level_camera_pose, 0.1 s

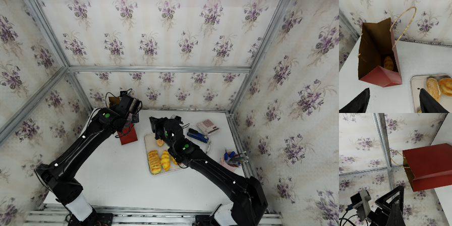R -78 529 455, -58 12 81, -4 98 -17, 0. L -209 543 499, -20 61 77, 98 9 18, 64. Camera 873, 1 73 68, 100 -1 0
R480632364442512581496598483000 L448636375480561577598509518064

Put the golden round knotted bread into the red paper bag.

R489639362455524586512597478000 L456639373491564576600508505065
